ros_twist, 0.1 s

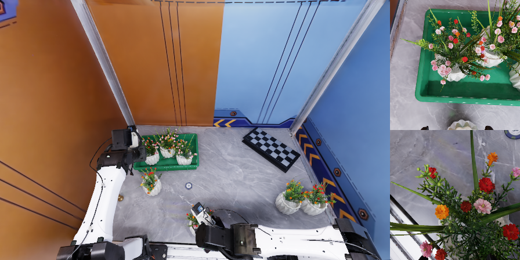R 87 65 129, 39 46 -80, 67 -73 -9, 46. L 346 355 258, 65 9 -75, 14 -99 1, 43. Camera -65 74 852, 68 4 -73, 4 -100 -1

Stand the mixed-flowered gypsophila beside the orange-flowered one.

right_twist: {linear: {x: -0.027, y: 0.017, z: -0.060}, angular: {x: -0.34, y: 0.35, z: 0.06}}
right_gripper: {position: 0.046}
left_twist: {linear: {x: 0.000, y: 0.000, z: 0.000}, angular: {x: 0.00, y: 0.00, z: 0.00}}
left_gripper: {position: 0.044}
